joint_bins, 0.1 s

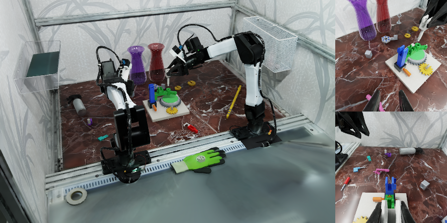R joints 23 104 72 -7 -62 -38, 347 4 199, -2 96 -30, 100 3 2, 22. L joints 3 41 38 -32 35 22, 248 219 219, 70 -54 -47, -61 -79 0, 26. Camera -805 397 861, 76 -26 -60, -32 -95 0

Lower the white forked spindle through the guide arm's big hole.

128 129 124 136 125 131 0 128 128 128 128 128 128 71
